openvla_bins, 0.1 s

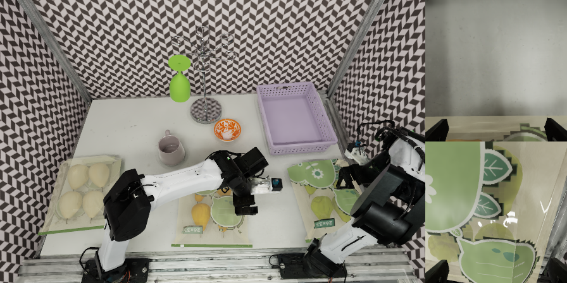R 461 143 796, -13 56 82, 98 -2 17, 94. L 126 185 792, 41 52 75, -1 82 -57, 94. Camera 861, -2 -55 -83

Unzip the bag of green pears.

128 128 128 128 128 128 255 128 134 137 128 128 128 255
